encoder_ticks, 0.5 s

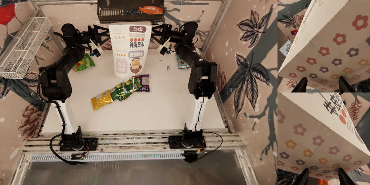R joints 2 118 96 44 -76 -88, 503 -126 354, 21 97 9, -32 -2 95, 50. L joints -2 118 98 44 79 89, 489 115 366, 15 -99 7, 36 -1 -93, 50. Camera -182 -43 855, 52 0 -85, -2 -100 -2
2072,3391,3141,2544,1188,1050,50,2023,3386,3158,2544,2942,3057,50

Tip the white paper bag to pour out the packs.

2105,3330,3261,2230,1187,1092,50,2011,3312,3233,2284,2915,2966,50
